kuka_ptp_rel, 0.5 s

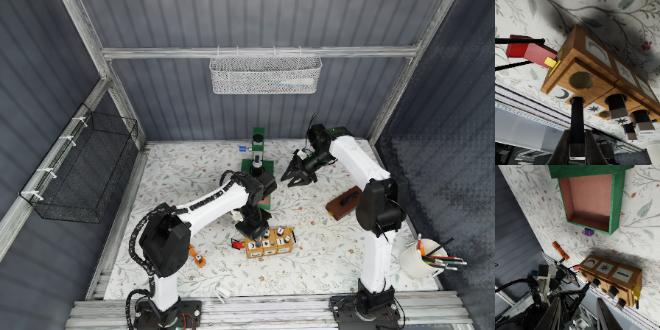R joints 13 121 112 -80 -46 23, 370 -93 183, -16 70 -69, -22 -71 -67, 35. L joints -47 108 89 -74 19 -90, 191 18 119, -27 -20 -94, 68 -73 -4, 13. Camera -122 54 880, 63 -1 -77, -2 -100 -1

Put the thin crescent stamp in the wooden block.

L: PTP_REL {A1 -0.35, A2 -2.05, A3 -8.60, A4 9.03, A5 -0.41, A6 1.01}
L: GRIP(0.0)
